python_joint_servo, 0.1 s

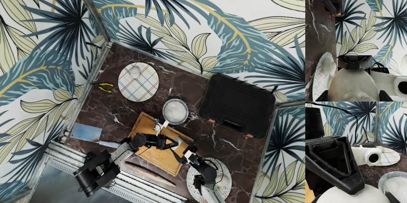R joints 30 104 29 74 -42 -1, 294 -4 150, 30 95 -1, 95 -30 0, 67. L joints -30 105 29 76 42 -89, 293 3 151, 30 -96 0, 0 0 100, 60. Camera 331 141 909, 14 6 -99, 42 -91 0
right.servo_j([0.516, 1.819, 0.508, 1.299, -0.729, -0.024])
right.gripper.move(0.067)
left.servo_j([-0.525, 1.834, 0.503, 1.335, 0.741, -1.561])
left.gripper.move(0.060)

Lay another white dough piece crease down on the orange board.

right.servo_j([0.513, 1.817, 0.511, 1.294, -0.732, -0.025])
right.gripper.move(0.059)
left.servo_j([-0.496, 1.810, 0.465, 1.351, 0.770, -1.570])
left.gripper.move(0.079)
